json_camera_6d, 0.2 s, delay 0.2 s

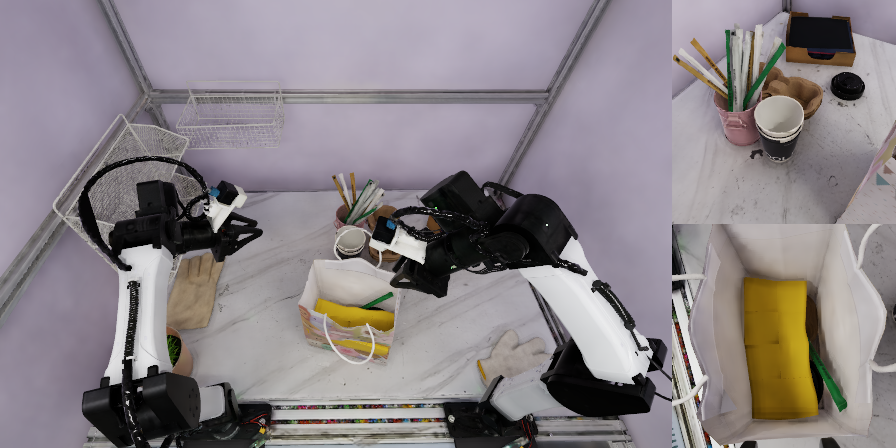R 112 94 584, -53 41 74, 30 -73 62, 24. L -172 10 680, 78 -9 61, 51 66 -56, 22. Camera 876, 0 -63 -78
{"right": {"position": [0.112, 0.094, 0.584], "rotation": [-0.791, -0.551, -0.266, 0.297, -0.726, 0.621], "gripper": 0.024}, "left": {"position": [-0.172, 0.010, 0.680], "rotation": [0.351, -0.750, -0.561, 0.511, 0.655, -0.557], "gripper": 0.022}}

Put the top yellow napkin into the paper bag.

{"done": true}
